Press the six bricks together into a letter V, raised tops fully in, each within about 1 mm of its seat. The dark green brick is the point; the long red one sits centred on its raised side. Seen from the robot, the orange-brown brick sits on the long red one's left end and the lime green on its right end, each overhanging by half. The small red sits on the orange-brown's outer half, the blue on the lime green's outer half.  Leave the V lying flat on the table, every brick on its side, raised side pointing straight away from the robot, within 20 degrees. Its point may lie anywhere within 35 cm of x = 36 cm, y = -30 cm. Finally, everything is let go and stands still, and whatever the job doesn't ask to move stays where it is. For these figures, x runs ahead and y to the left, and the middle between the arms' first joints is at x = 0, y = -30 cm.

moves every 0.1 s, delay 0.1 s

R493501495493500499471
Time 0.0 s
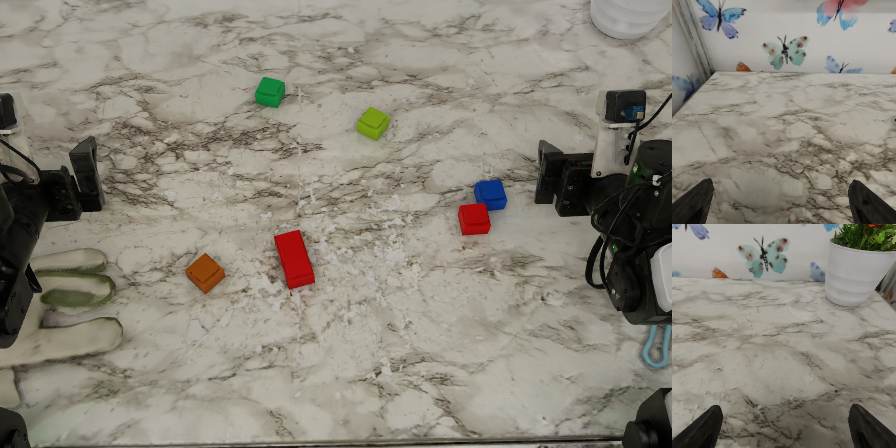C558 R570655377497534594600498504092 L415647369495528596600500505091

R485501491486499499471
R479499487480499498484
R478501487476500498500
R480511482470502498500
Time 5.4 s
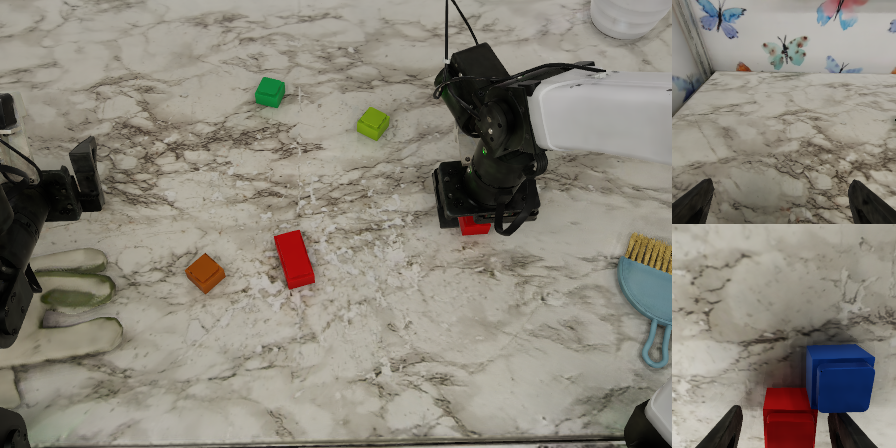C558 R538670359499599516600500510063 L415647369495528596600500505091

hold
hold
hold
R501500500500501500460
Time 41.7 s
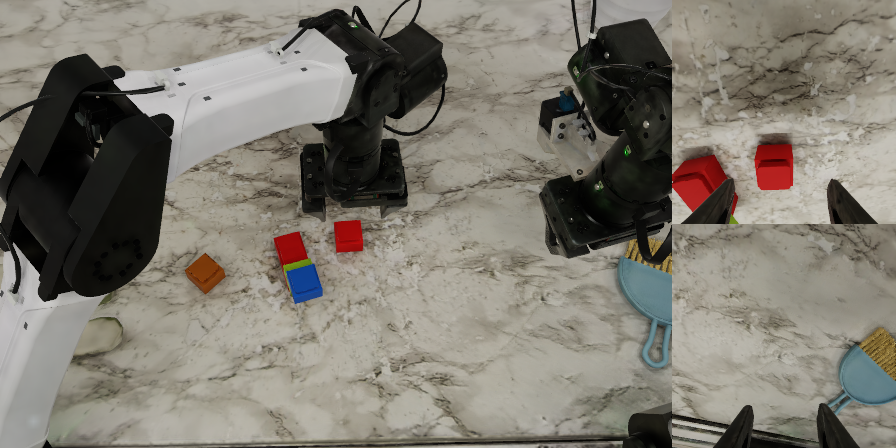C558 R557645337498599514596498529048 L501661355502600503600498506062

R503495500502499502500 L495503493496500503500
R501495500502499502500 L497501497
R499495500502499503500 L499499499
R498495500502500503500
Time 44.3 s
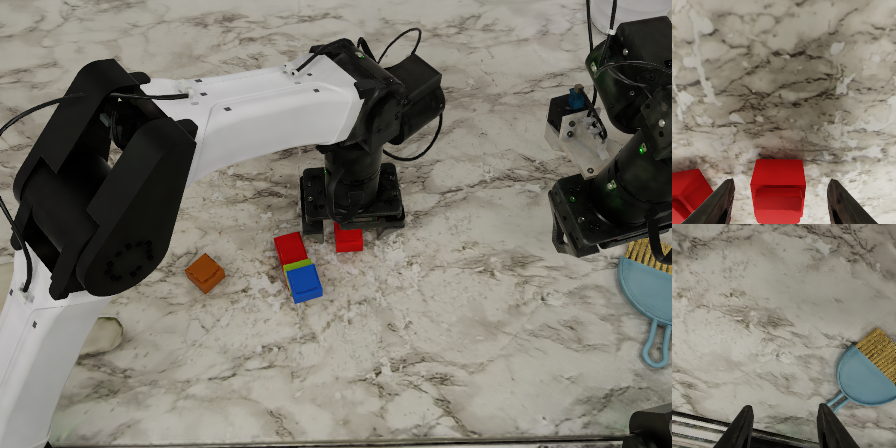C558 R558644337495599515596500530048 L501669353500600500600500509062

L499503499
hold
hold
hold
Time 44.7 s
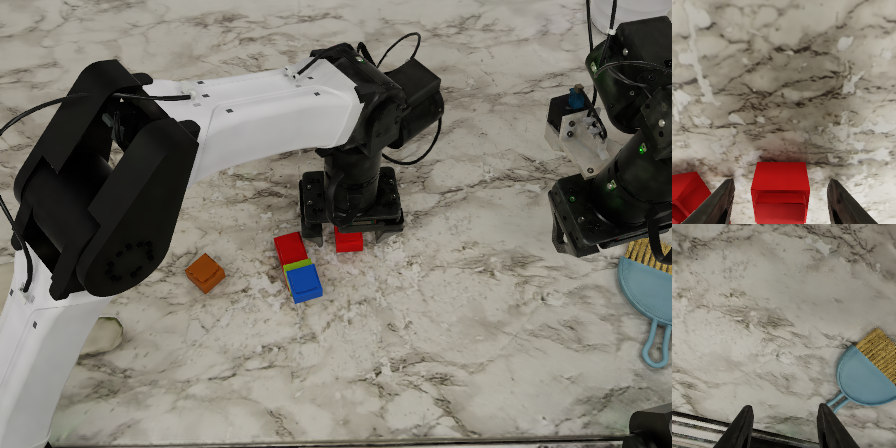C558 R558644337495599515596500530048 L500670352499600499600501509062

hold
L500500500500500500460
L500500500500500500460
L500500500500500500476
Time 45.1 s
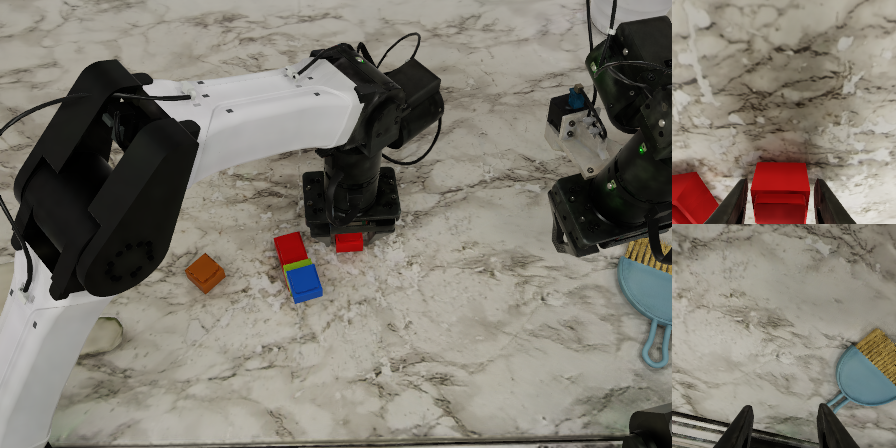C558 R558644337495599515596500530048 L500670352499600499600501509037

L500500500500500500489
L500500500500500500489
L500500500500500500489
L500489500500499500490
L500479500500498500490
L490465497500491500490
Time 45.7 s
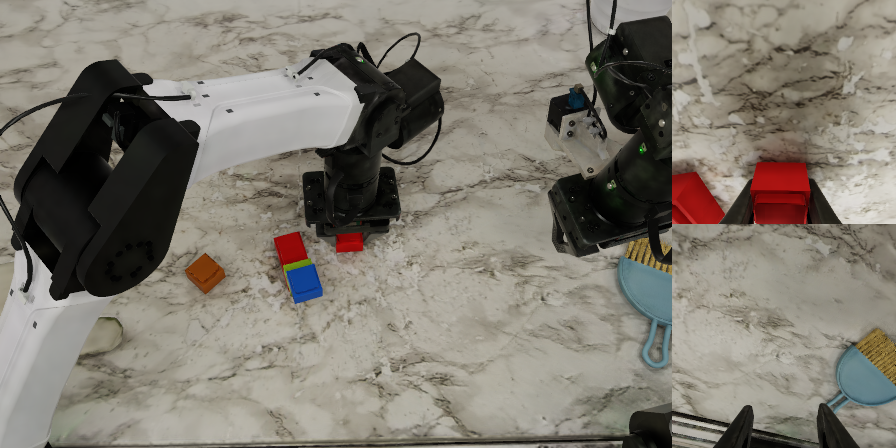C558 R558644337495599515596500530048 L500670352499600499600501509031

L481453496501484500490
L468454492501479499490
L459457490502478499490
L458468492501480499490
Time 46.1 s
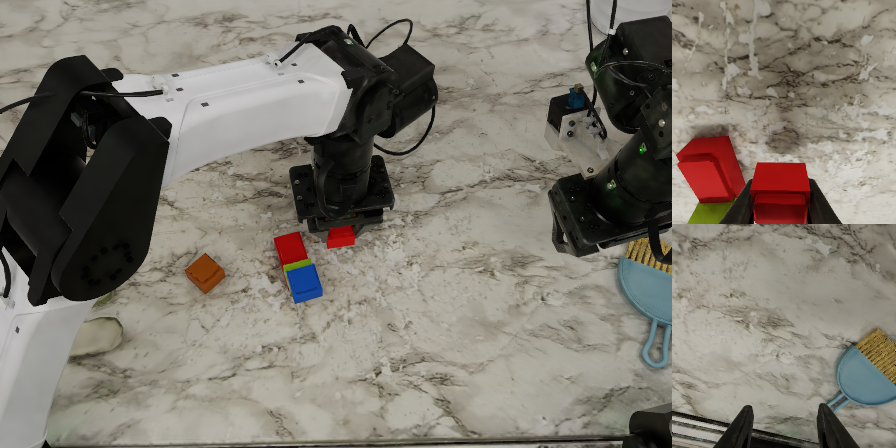C558 R558644337495599515596500530048 L496662350498600498598502521031

L458479493501480499490
L459486492502480499490
L463487493502482498490
L465485496504482497490
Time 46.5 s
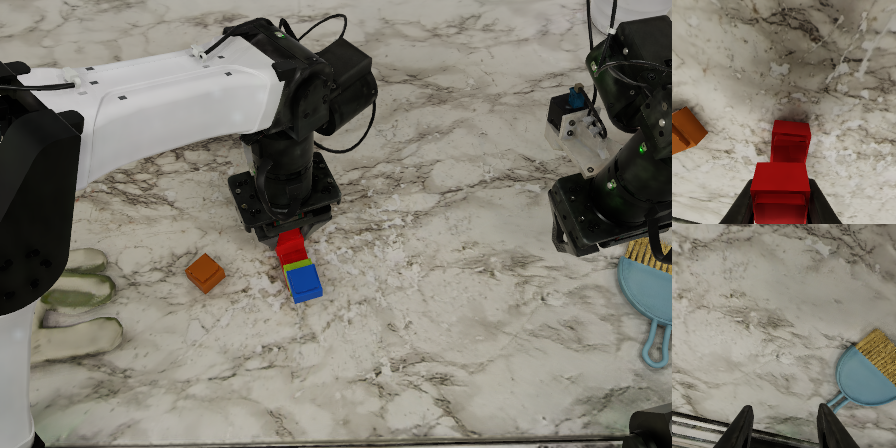C558 R558643337495599515596500530048 L481659345496600496591505540031

L465486498505481496490
L466489497504482497490
L469491498504483497490
L475494499505486497490
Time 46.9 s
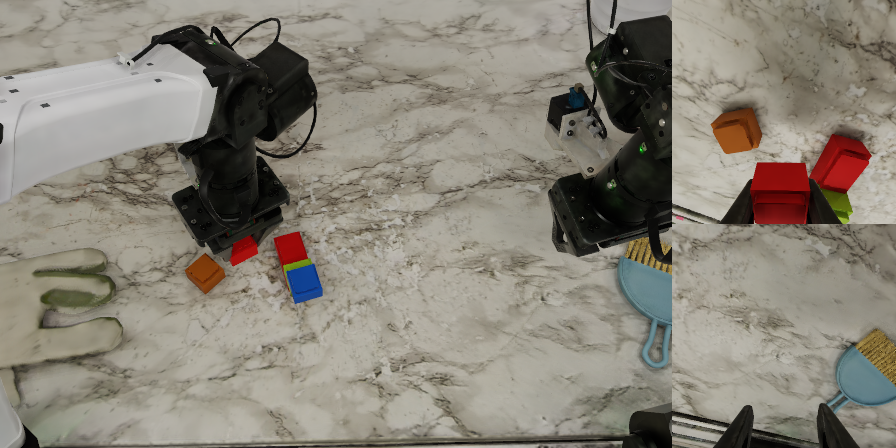C558 R558643337495599515596500530048 L469658342497600496583505556031

L478496499504487497490
L481495500504489497490
L485494502505491497490
L489495503504493497490
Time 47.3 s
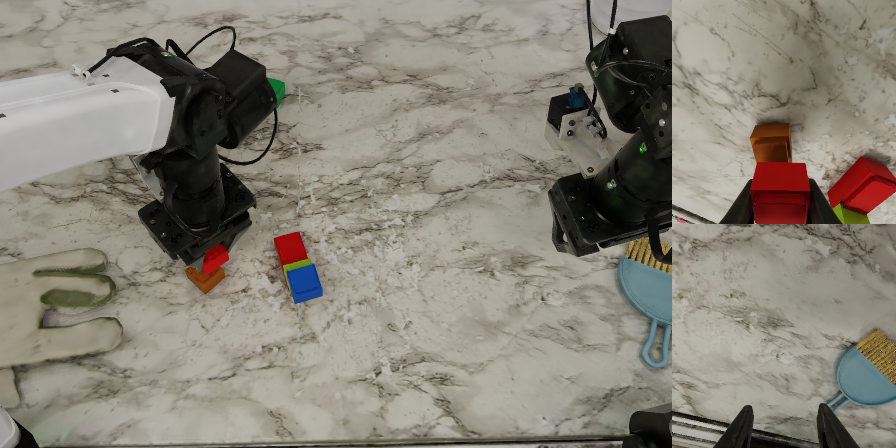C558 R558643337495599515596500530048 L461660340498600496575505566031

L493496505504495498490
L494497507504497498490
L494498506504497498490
L493499505503497498490
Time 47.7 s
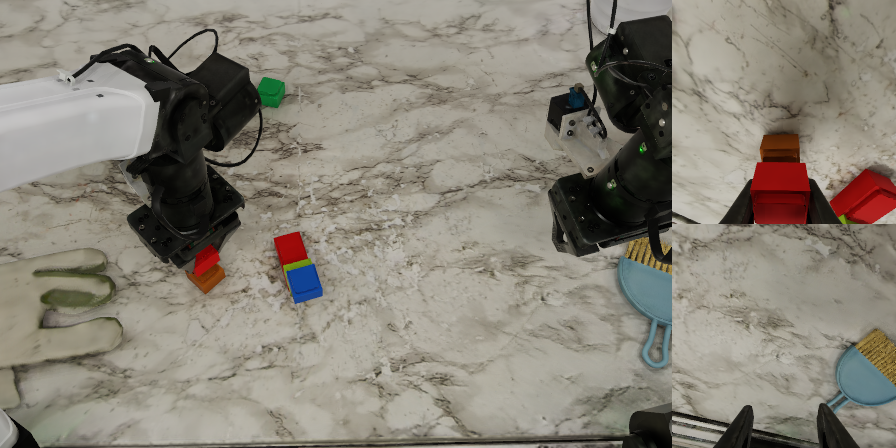C558 R558643337495599515596500530048 L459661341498600497572504569031

L493498505503498498490
L496496505503498498490
L498494505503499498490
L499493504503500498490
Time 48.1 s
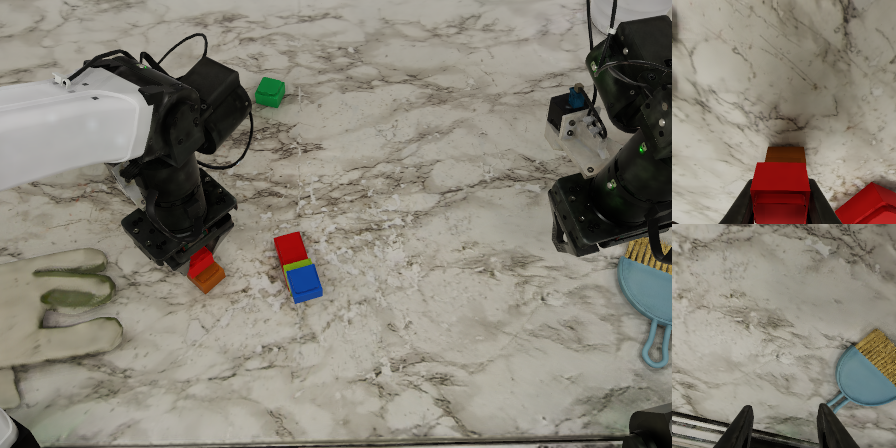C558 R558643337495599515596500530048 L457663341499600497570503571031

L499493503503500499490
L499493503
L499492502
L499493502
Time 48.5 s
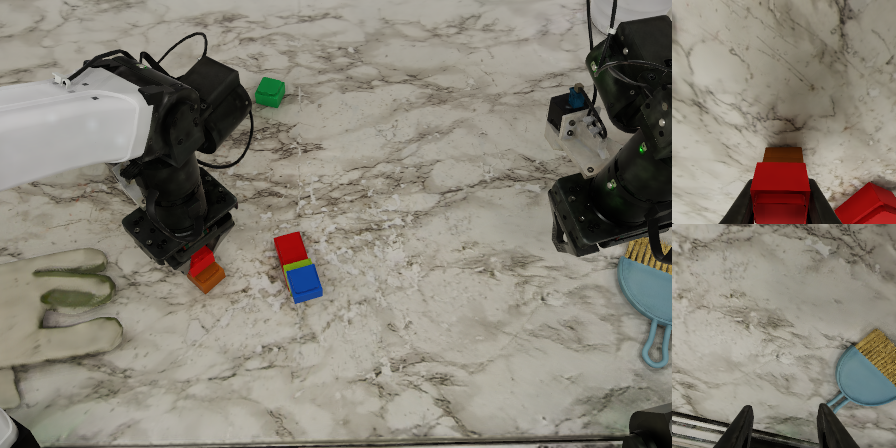C558 R558643337495599515596500530048 L457663341499600497570503571031

L498494502
L498496501
L498499500
hold
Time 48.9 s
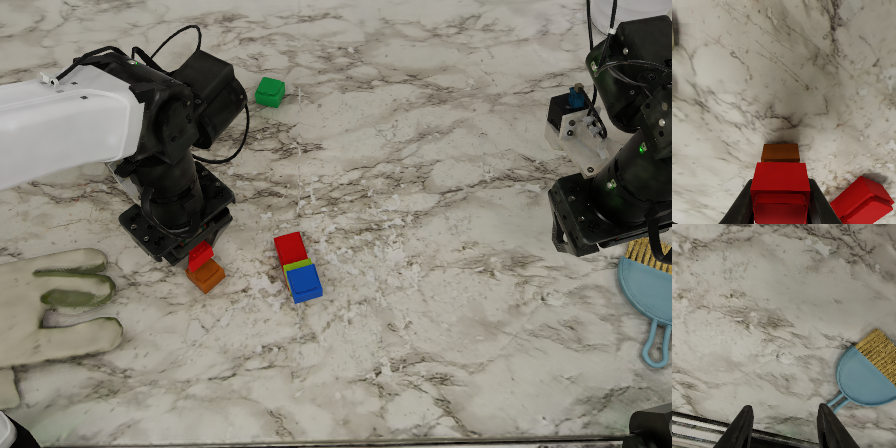C558 R558643337495599515596500530048 L457661342500600500570500571031

hold
L498503500500499500490
L498506501500497500490
L498507501500496500490
L500506502
L501505503
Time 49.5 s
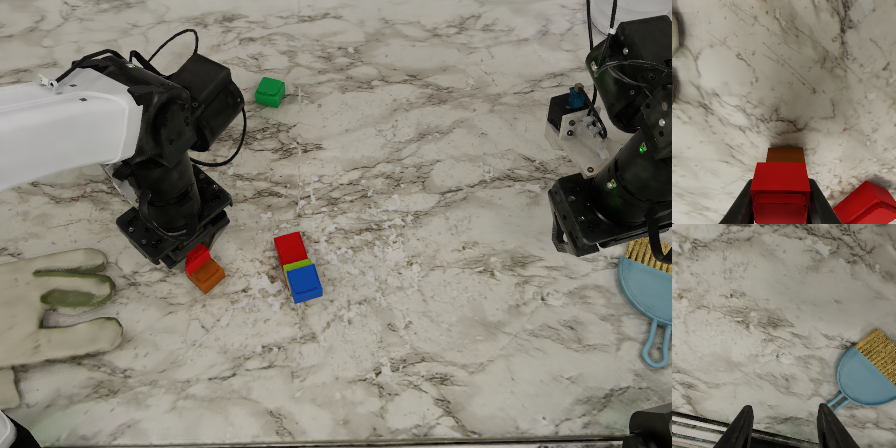C558 R558643337495599515596500530048 L456662342500600499569501572031

L501505502
L501506502
L501507502
L501507502
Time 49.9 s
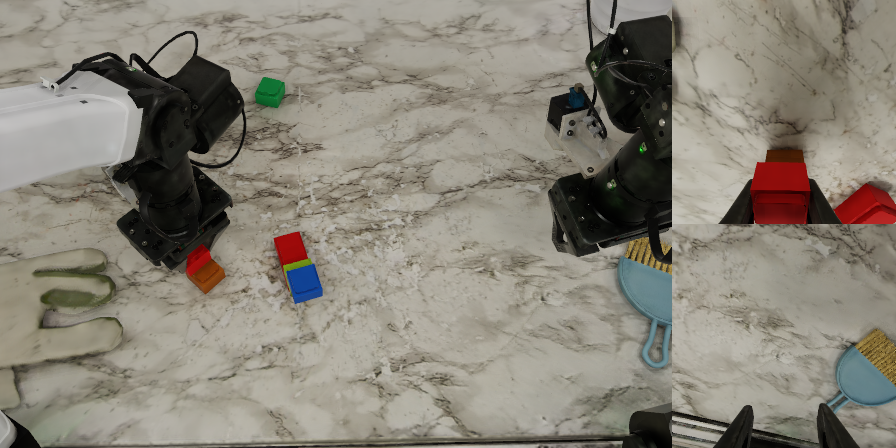C558 R558643337495599515596500530048 L456663342500600499569500573031

L501506502
L501505502
L500505502
L501505502
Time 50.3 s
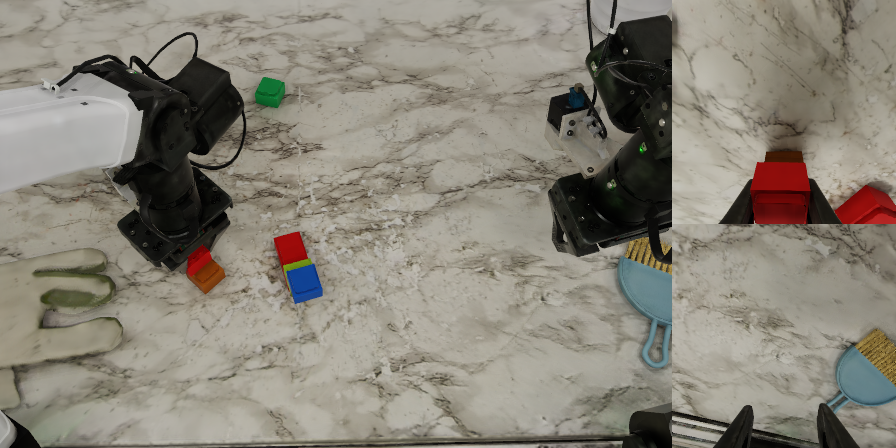C558 R558643337495599515596500530048 L456663342500600500569500573031

L500505501
L500504500
L500503499
L500502500
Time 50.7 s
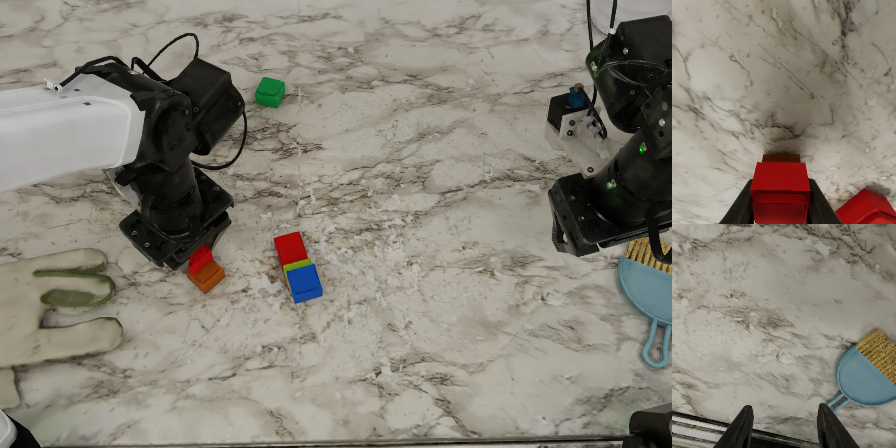C558 R558643337495599515596500530048 L456664342501600500568499574031

hold
hold
L500502497498497500490
L500504495497493500490
L500504494497489500490
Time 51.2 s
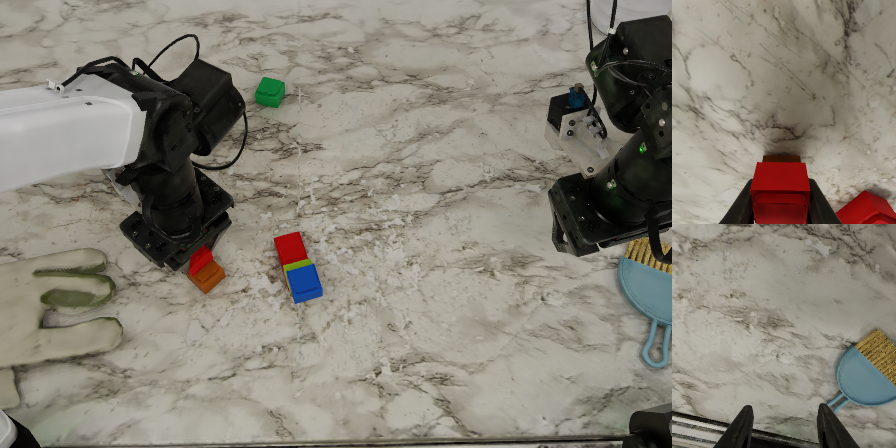C558 R558643337495599515596500530048 L456664342500600500566500575031

L500504493496487500490
L500504493496498500490
L500504493496510500490
L500503493497519500490
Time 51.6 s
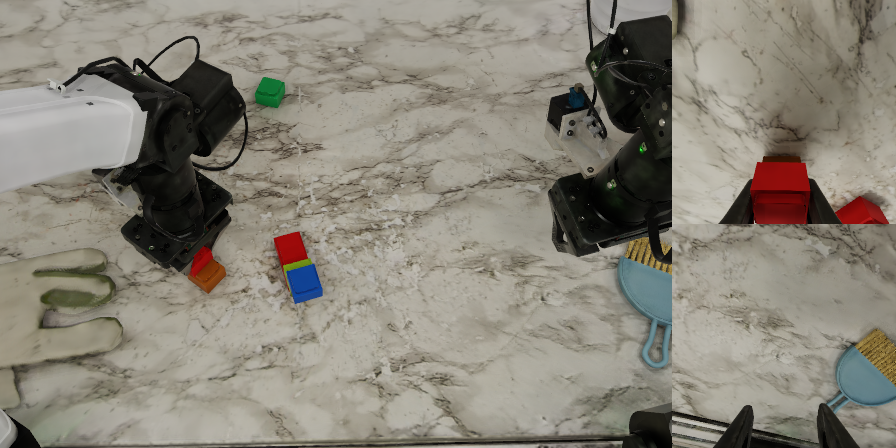C558 R558643337495599515596500530048 L456665342500600499561500579031

L500501494497525499490
L500503494498513499490
L501505495498498500490
L499508495498494501490
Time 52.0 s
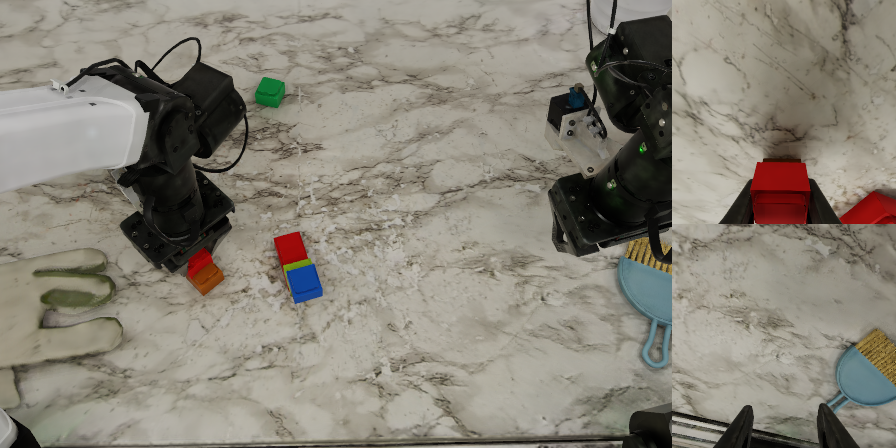C558 R558643337495599515596500530048 L456665342500600499571501570031

L498510495497495501490
L497511495497497502490
L499506498499498501490
L501502501501499500490
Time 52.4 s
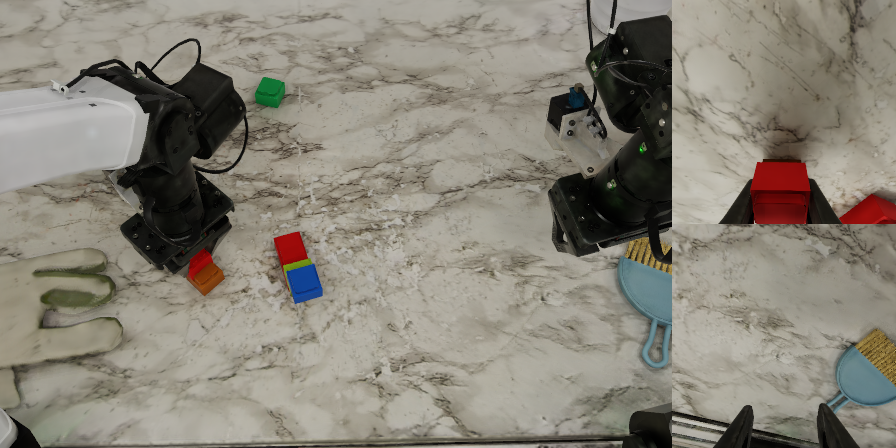C558 R558643337495599515596500530048 L456665342500600499568501573031

L501502501
L501502501
L501502501
L501502501
L501502501
L501502501
L501502501
L500502501
L500502501
L500502501
L499502501
L499502501
L499502500
L500501500500500500517
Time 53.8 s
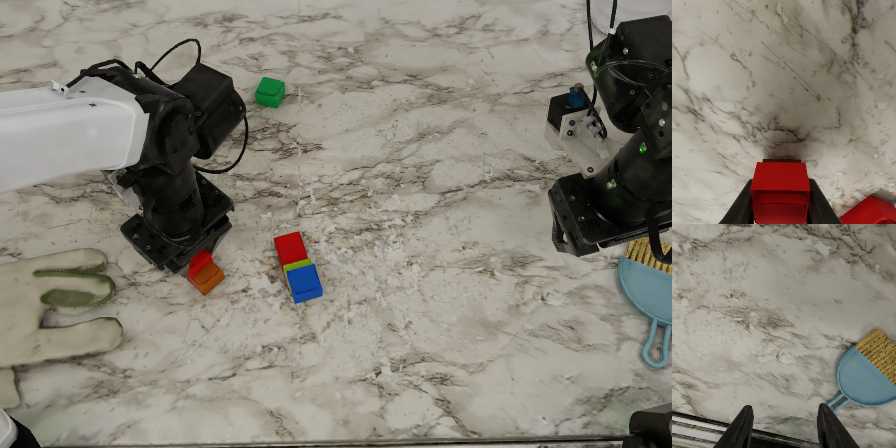C558 R558643337495599515596500530048 L456665342500600499568501574031

L500501500500500500517
L500501500500500500513
L499499498
L502499497
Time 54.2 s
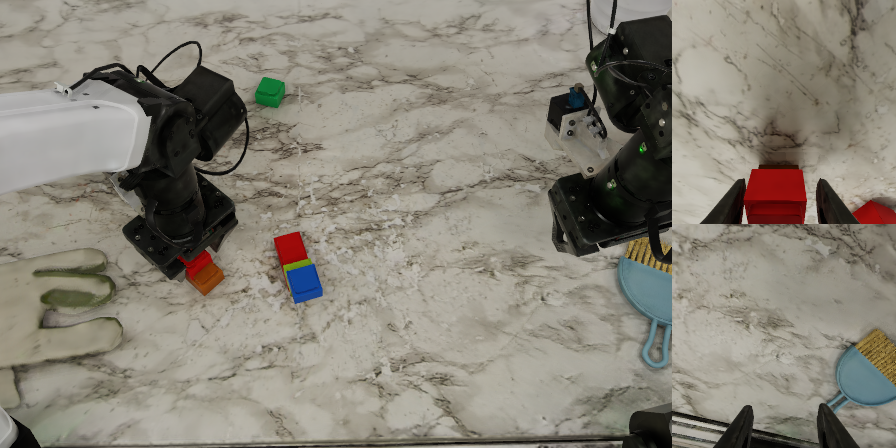C558 R558643337495599515596500530048 L456667342500600500567500574046

L504502495
L505503494
L506504494
L507504495
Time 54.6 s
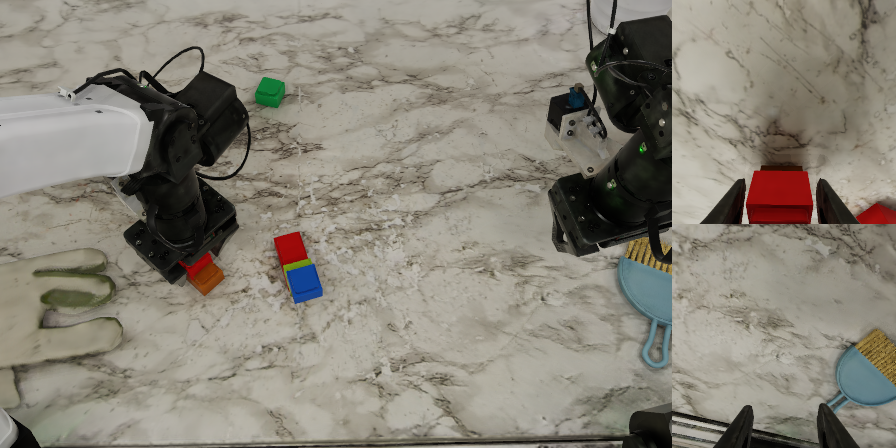C558 R558643337495599515596500530048 L457668341500600499567501574046

L507505495
L506505495
L505503497
L503501499
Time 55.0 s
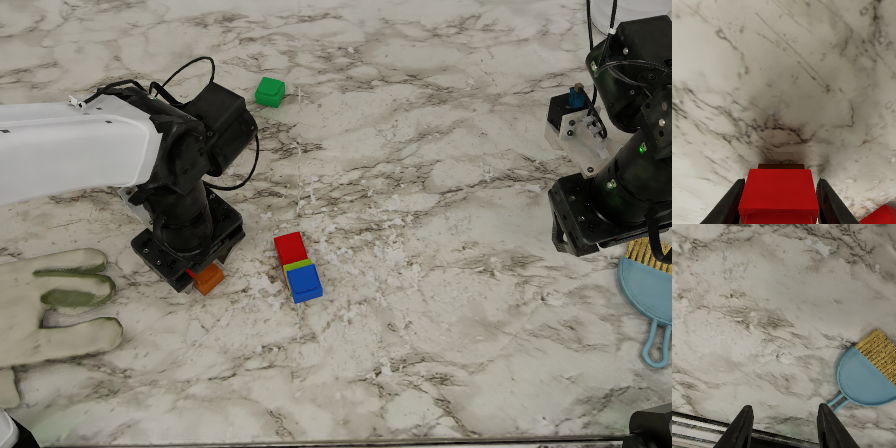C558 R558643337495599515596500530048 L458669340500600499567501574046

L502500499
L502499499
L502499498
L502499499
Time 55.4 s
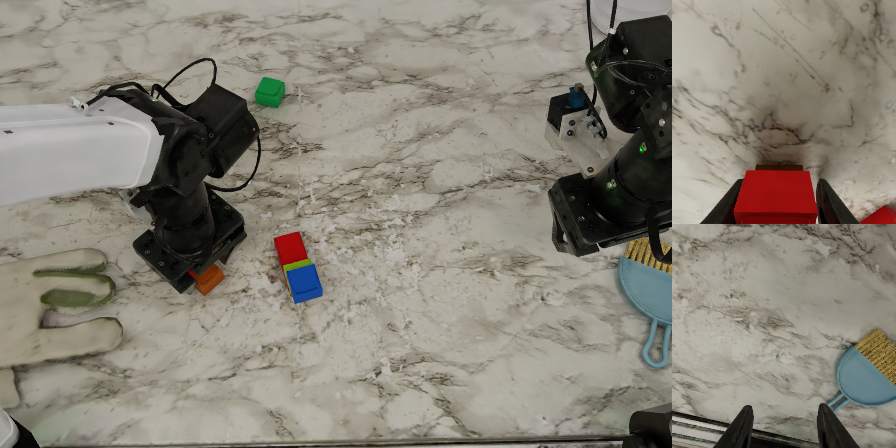C558 R558643337495599515596500530048 L459670340500600500567500574046

L501499499
hold
hold
L501499499500500500473
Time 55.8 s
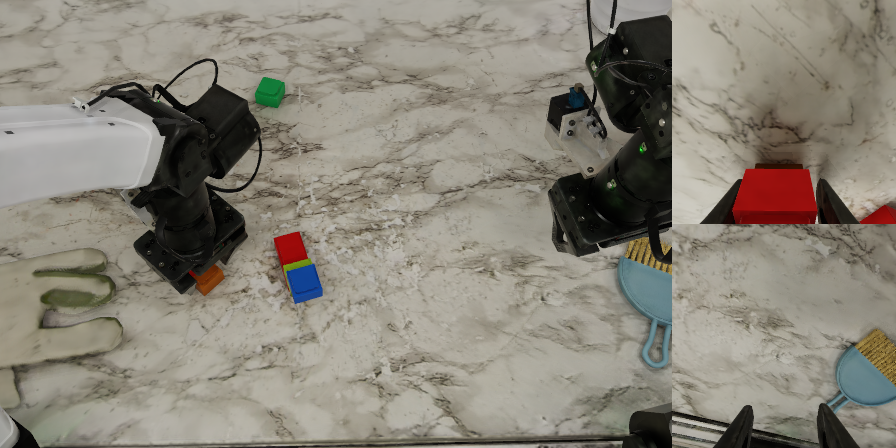C558 R558643337495599515596500530048 L459670340500600500567500574046

L501499499500500500473
L500499499500500500485
L500499500500500500489
L500499500500500500489
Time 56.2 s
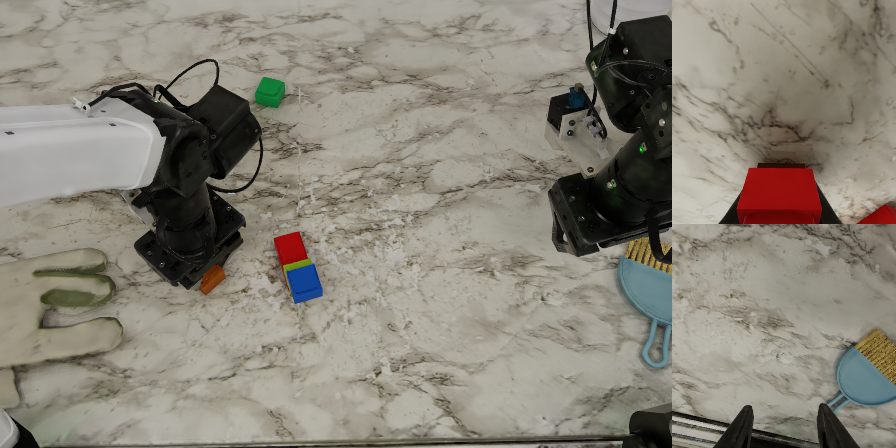C558 R558643337495599515596500530048 L459670340500600500567500574031

L500499500500500500489
L500490500
L500481500500501500490
L505469504500508500490
L511460509501515499490
L521464515502521499490
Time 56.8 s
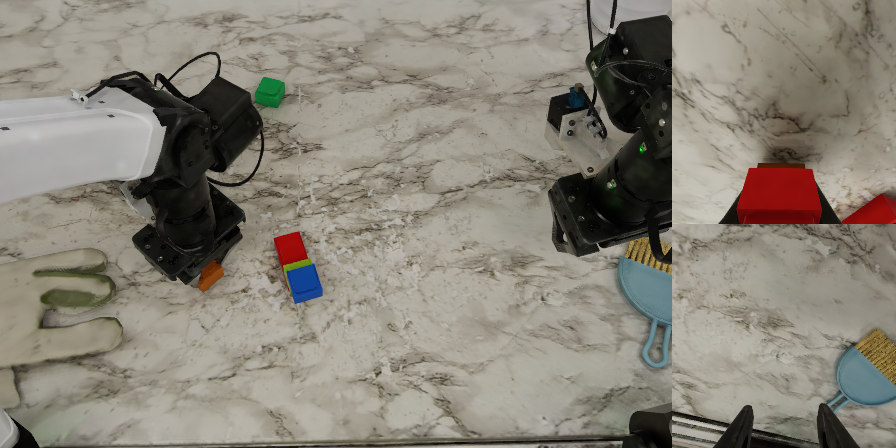C558 R558643337495599515596500530048 L460666340499600498569502573031

L526473516501525499490
L530487518499526501490
L528498517498525502490
L520502512498519502490
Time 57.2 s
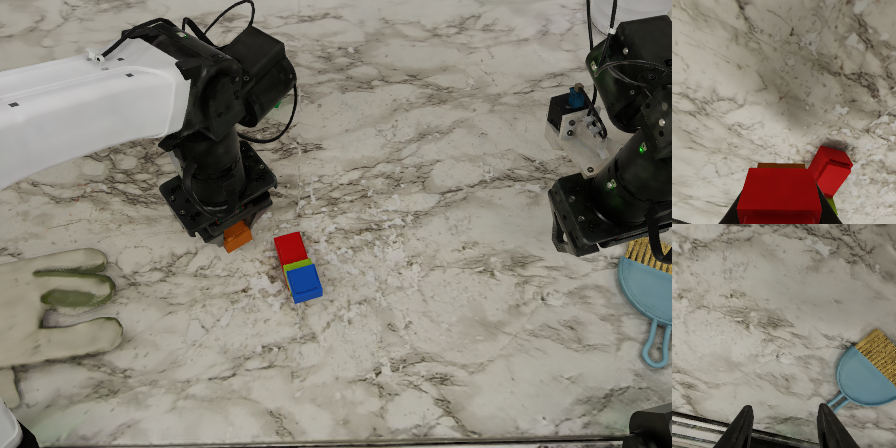C558 R558643337495599515596500530048 L468657346501600502581498559031

L516501510499517501490
L514500510499515500490
L516501512500514500490
L515502511500513500490
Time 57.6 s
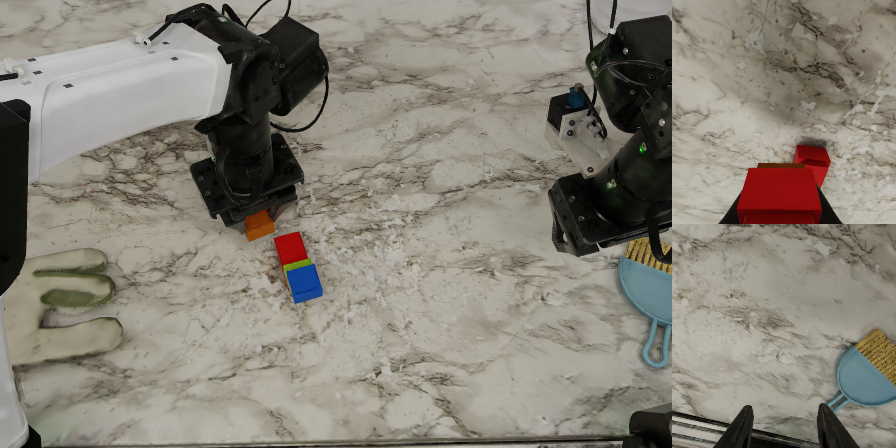C558 R558643337495599515596500530048 L474658350500600500590500544031

L512501508500511500490
L510502505500508499490
L508504502500506499490
L508505500500505499490
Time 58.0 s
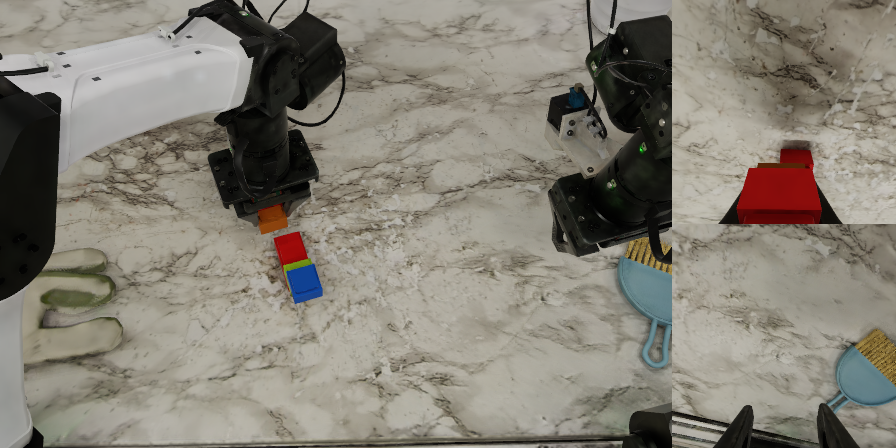C558 R558643337495599515596500530048 L478659353499600500593501535031

L509507500500505499490
L510508500500504499490
L508506502501504499490
L507504503501503498490
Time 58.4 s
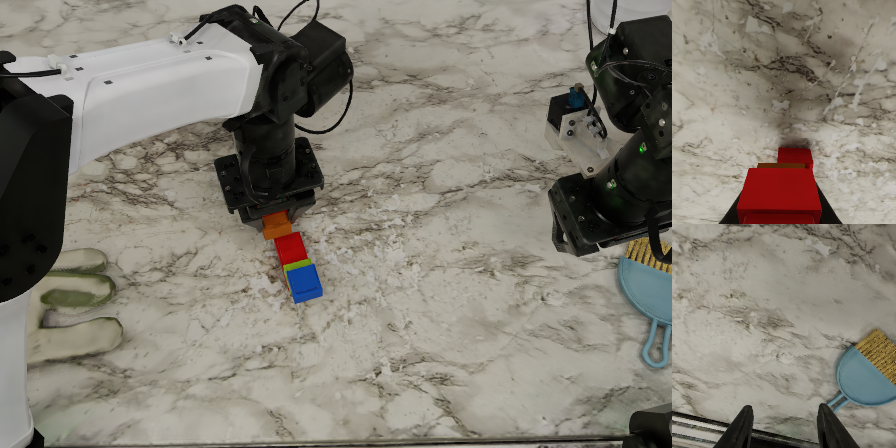C558 R558643337495599515596500530048 L479660352498600498594502533031

L506502504501502498490
L505502504
L505502504
L505502504
L504501504
L504500503
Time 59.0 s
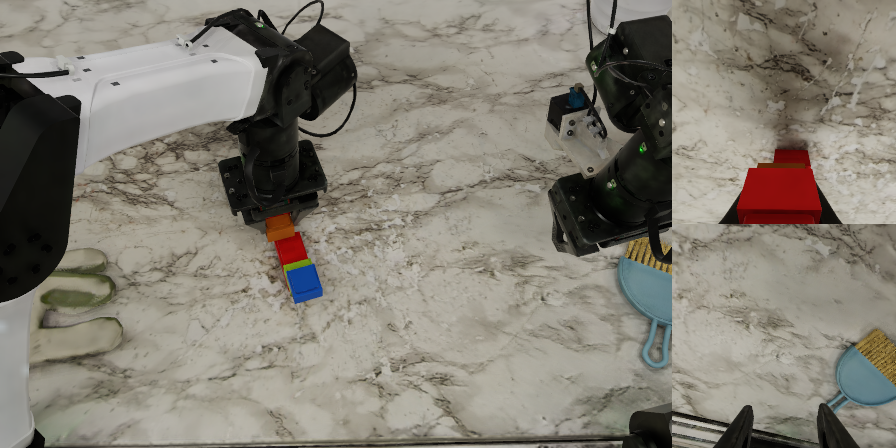C558 R558643337495599515596500530048 L480661352499600499595502532031

L503499502
L502499502
hold
hold
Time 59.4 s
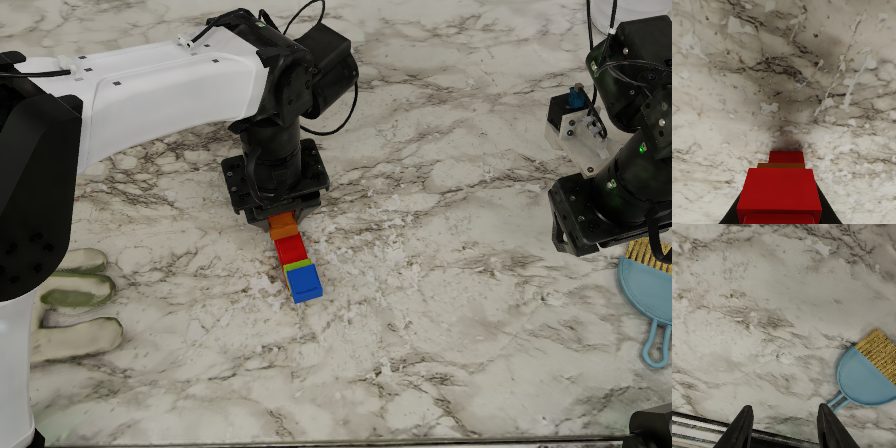C558 R558643337495599515596500530048 L481661353500600499595500531031

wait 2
L501502499
L503504498500501500490
L504505497
L503506497
L501506497
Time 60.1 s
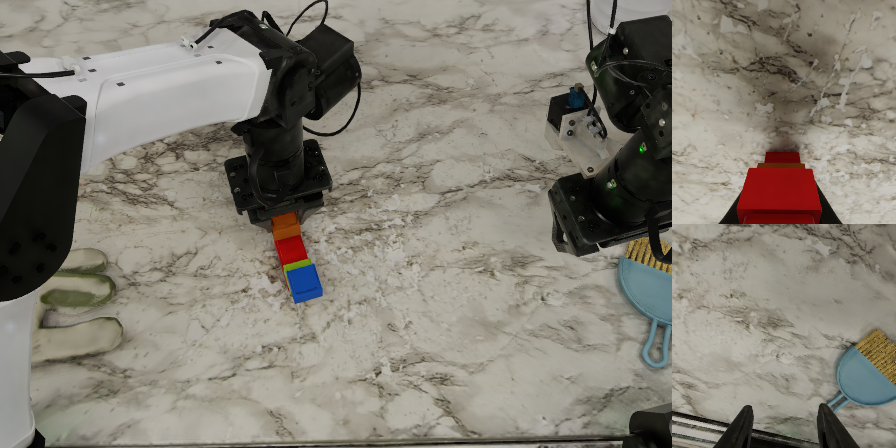C558 R558643337495599515596500530048 L481662353500600500595500530031

L499506497
L498507496
L497508496
L497509495
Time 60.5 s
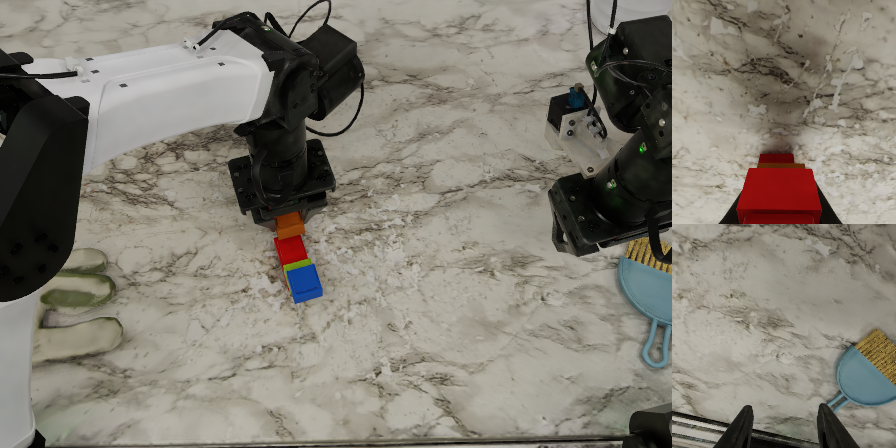C558 R558643337495599515596500530048 L483662353501600501596499530031

L496508495
L496507494
L496506494
L496506494
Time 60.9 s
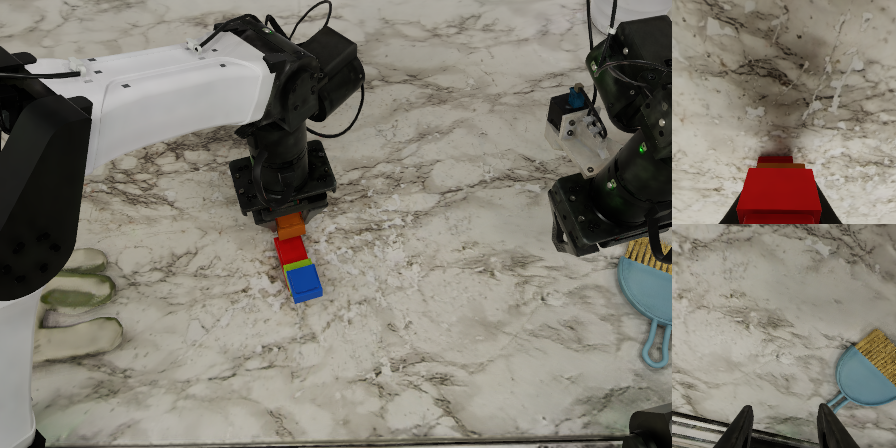C558 R558643337495599515596500530048 L483663353501600501596498530031

L496506494
L497504495
L499502497
L499501498
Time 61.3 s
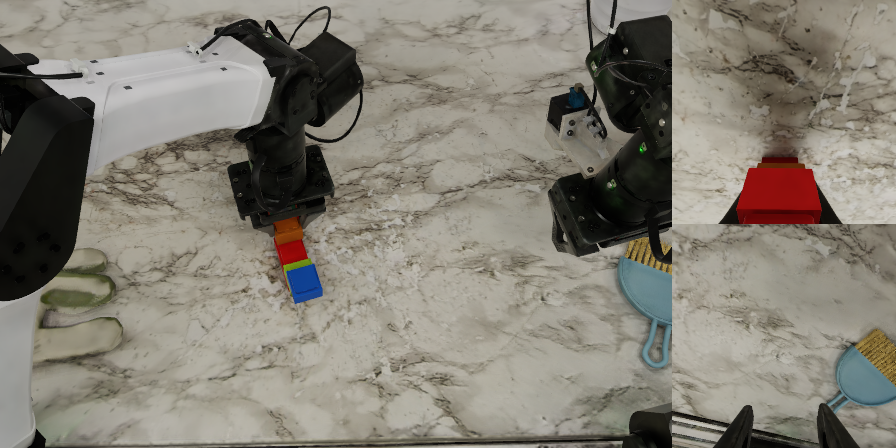C558 R558643337495599515596500530048 L482664353500600500596500529031

L499501498
L499501498
L499501498
L499502498
L499501498
L499501498
L499501498
L499501498
L499501498
L496503494497496502490
L494505491495491504490
L493505489495488504490
L492506487494486505490
L492506488494497504490
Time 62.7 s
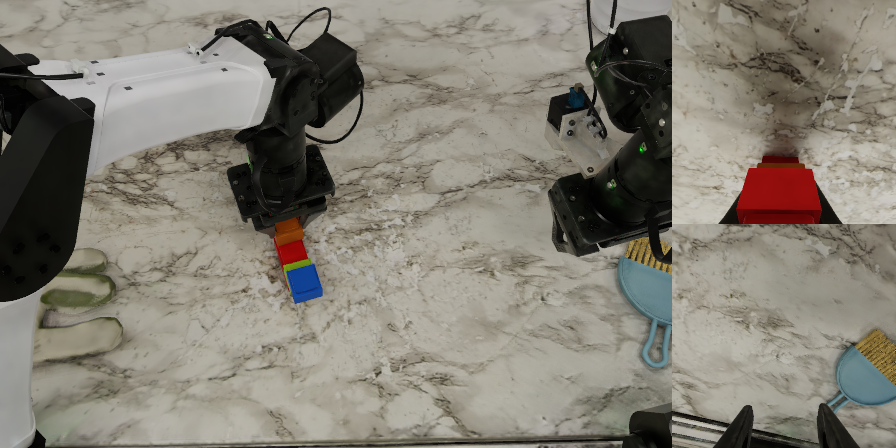C558 R558643337495599515596500530048 L482664352500600500593500536031

L492506489494509504490
L492506489494519503490
L492506490494525503490
L493507491495512503490
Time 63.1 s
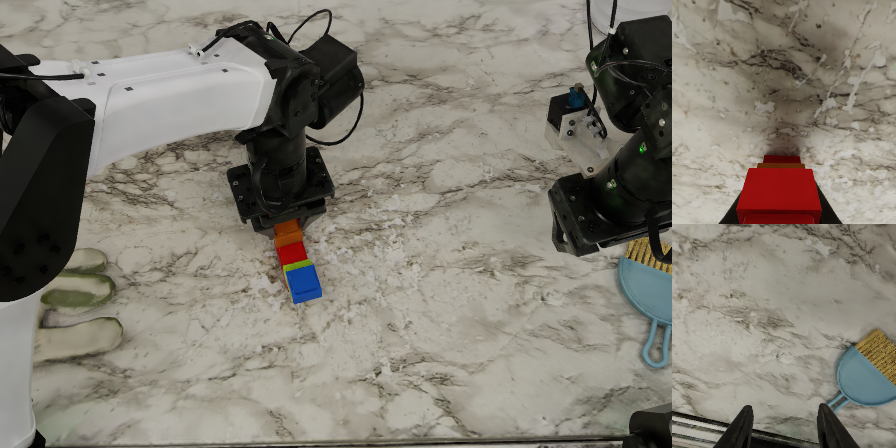C558 R558643337495599515596500530048 L482664352500600499595501531031

L493510492496497503490
L494512494496493504490
L495515496497494503490
L495515496496496503490
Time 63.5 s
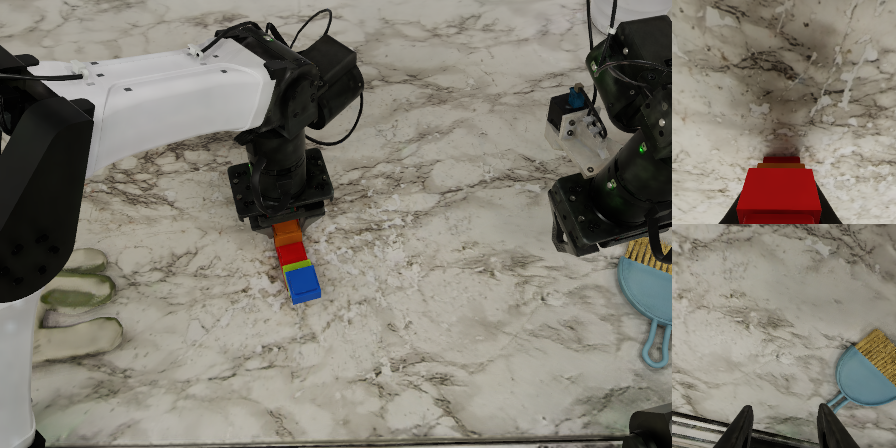C558 R558643337495599515596500530048 L482664352500600499596501527031

L498506501499497501490
L501502503500498500490
L501502503
L501502503
